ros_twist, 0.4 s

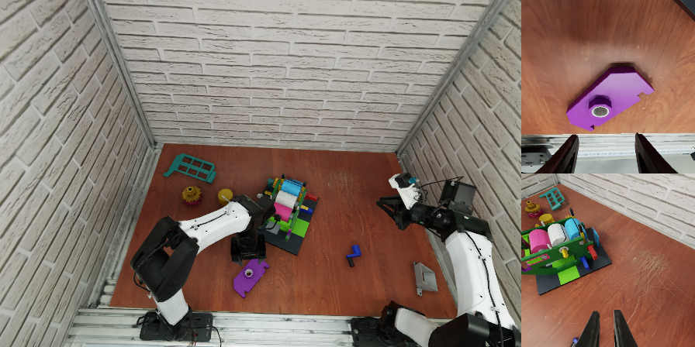R 305 -283 252, 64 54 -54, 65 -76 1, 16. L 177 102 81, -24 -9 -97, 11 -99 7, 52. Camera -111 93 905, 61 -2 -79, 2 -100 4

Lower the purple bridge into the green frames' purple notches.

right_twist: {linear: {x: 0.000, y: 0.000, z: 0.000}, angular: {x: 0.00, y: 0.00, z: 0.00}}
right_gripper: {position: 0.015}
left_twist: {linear: {x: -0.001, y: -0.003, z: -0.014}, angular: {x: 0.00, y: 0.00, z: 0.00}}
left_gripper: {position: 0.052}
